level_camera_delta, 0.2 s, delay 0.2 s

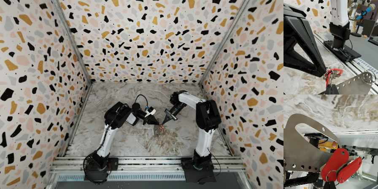R 171 745 374, -66 52 -54, 70 16 -69, 2. L 130 754 373, 85 -1 -53, -53 -17 -83, 2. Camera 874, 2 76 64, 100 -3 0

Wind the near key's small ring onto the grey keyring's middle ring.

R494496491497500502498 L504497510501497498498
